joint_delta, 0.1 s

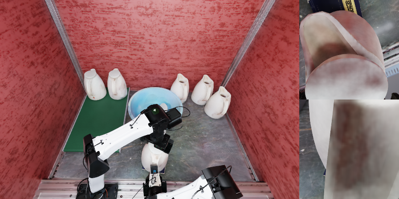R joints 104 112 78 -73 54 108, 58 23 113, 83 3 -55, 6 -100 4, 23. L joints -61 104 113 -96 2 -34, 150 9 233, 0 -6 -100, -47 -88 5, 89. Camera -125 66 867, 67 -3 -74, -2 -100 3

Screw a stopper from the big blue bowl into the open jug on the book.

R499500504507498500477 L504496519499483367501
